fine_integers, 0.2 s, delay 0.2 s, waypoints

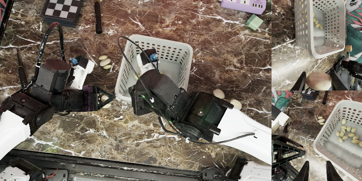R 224 -8 213, 51 47 -72, 33 -88 -34, 29. L 222 84 147, 22 -73 -64, -17 -68 72, 41. Camera -10 -7 883, 33 0 -94, -1 -100 -1
22436,-812,21297,-25482,-2909,-8392,2906,22179,8358,14728,22912,-805,3449,4052

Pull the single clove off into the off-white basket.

19956,2658,20535,-24671,-543,-8369,2950,23130,8312,15995,21658,5246,1244,0
